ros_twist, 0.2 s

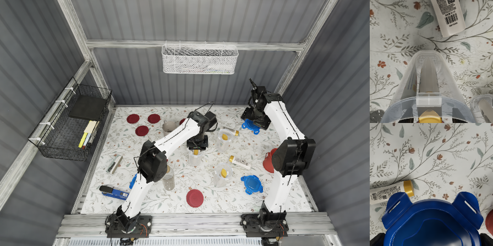R 444 -320 187, 27 -17 -95, -58 -82 -2, 87. L 316 -9 129, 2 -3 -100, -4 -100 3, 39. Camera -125 66 893, 63 -2 -78, -1 -100 1

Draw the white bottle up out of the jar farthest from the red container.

right_twist: {linear: {x: 0.077, y: -0.222, z: -0.156}, angular: {x: -0.05, y: -0.06, z: -0.40}}
right_gripper: {position: 0.081}
left_twist: {linear: {x: -0.001, y: 0.001, z: -0.014}, angular: {x: 0.01, y: 0.02, z: -0.02}}
left_gripper: {position: 0.037}
